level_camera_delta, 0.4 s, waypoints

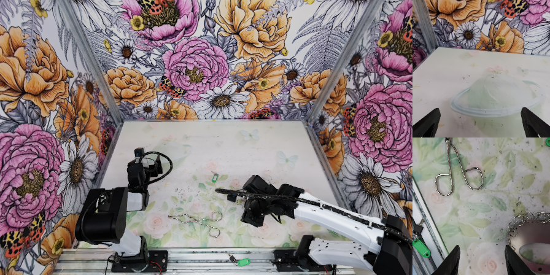R 150 783 281, -34 93 13, 38 1 92, 52. L -268 773 528, -6 27 96, 100 -6 7, 93. Camera 886, 0 76 65, 100 0 0

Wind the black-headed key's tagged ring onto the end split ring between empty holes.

R489513409495454470493 L500500500
